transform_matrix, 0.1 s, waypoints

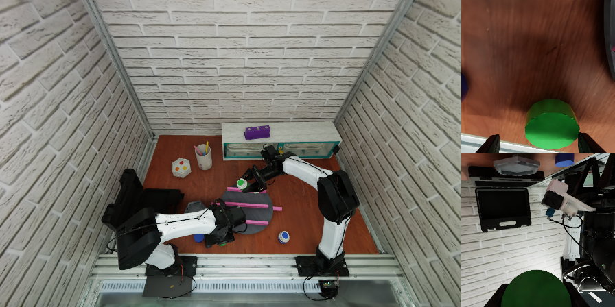R 271 14 179, -39 90 -21, -92 -39 4, 44. L 90 114 33, -2 3 -100, 25 -97 -3, 67. Camera -117 65 879, 63 0 -78, 0 -100 0
right matrix: 0.042 -0.921 -0.386 0.271 -0.207 -0.386 0.899 0.014 -0.977 0.042 -0.207 0.179; gripper: 0.044
left matrix: 0.967 0.254 -0.025 0.090 0.255 -0.967 0.027 0.114 -0.017 -0.032 -0.999 0.033; gripper: 0.067

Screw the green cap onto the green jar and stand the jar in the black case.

right matrix: 0.051 -0.923 -0.381 0.271 -0.219 -0.382 0.898 0.014 -0.974 0.037 -0.222 0.180; gripper: 0.038
left matrix: 0.967 0.254 -0.004 0.096 0.254 -0.967 -0.013 0.106 -0.007 0.011 -1.000 0.017; gripper: 0.068
